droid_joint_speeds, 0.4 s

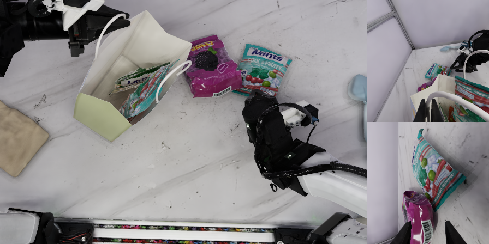R joints 37 79 26 15 32 101, 315 -166 80, 84 0 -54, -53 -19 -83, 42. L joints -6 84 80 -31 64 50, 346 110 333, 25 -93 -26, -94 -17 -29, 4. Camera -2 -4 788, 35 1 -94, 3 -100 0

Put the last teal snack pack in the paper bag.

[0.01, 0.01, -0.02, 0.01, 0.03, 0.03, 0.54, 0.00, 0.01, 0.01, -0.01, 0.00, 0.00, 0.98]
